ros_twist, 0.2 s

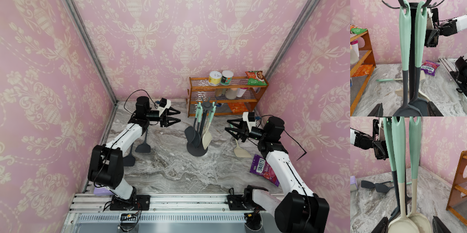R 286 -192 295, 42 91 -5, 91 -42 -1, 49. L 339 54 303, 0 -100 -5, -100 0 -1, 50. Camera -125 67 877, 63 0 -78, 0 -100 -1

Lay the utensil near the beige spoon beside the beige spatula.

right_twist: {linear: {x: 0.000, y: 0.000, z: 0.000}, angular: {x: 0.00, y: 0.00, z: 0.00}}
right_gripper: {position: 0.050}
left_twist: {linear: {x: 0.000, y: 0.000, z: 0.000}, angular: {x: 0.00, y: -0.04, z: 0.00}}
left_gripper: {position: 0.050}
